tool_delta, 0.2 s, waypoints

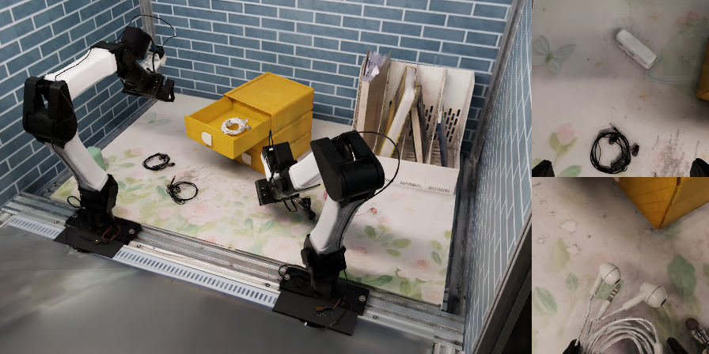R 11 861 1082, -23 69 69, 95 0 32, 55. L -315 682 1306, 23 77 59, 93 1 -37, 89. Camera 919, 0 60 80, 100 0 0

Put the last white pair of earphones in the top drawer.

R510498495500505500459 L500500500500500500501
